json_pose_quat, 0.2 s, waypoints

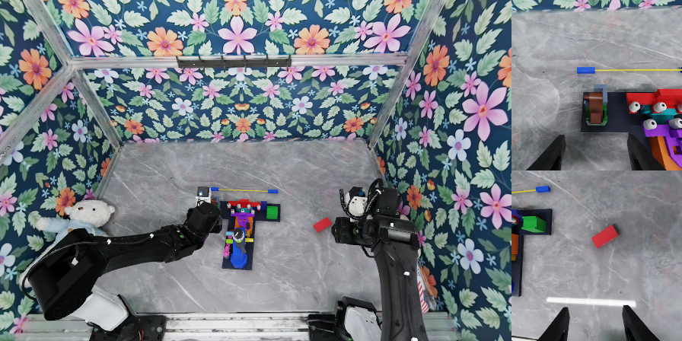R 217 -306 179, 45 18 -87, -1 -98 -21, 50. L 335 98 93, 81 -6 -58, -7 -100 0, 59. Camera -119 -67 883, 62 1 -78, 0 -100 -1
{"right": {"position": [0.217, -0.306, 0.179], "rotation": [0.101, -0.968, 0.027, -0.230], "gripper": 0.050}, "left": {"position": [0.335, 0.098, 0.093], "rotation": [0.016, 0.887, -0.033, 0.460], "gripper": 0.059}}

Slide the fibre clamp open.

{"left": {"position": [0.343, 0.096, 0.087], "rotation": [0.018, 0.889, -0.037, 0.457], "gripper": 0.030}}
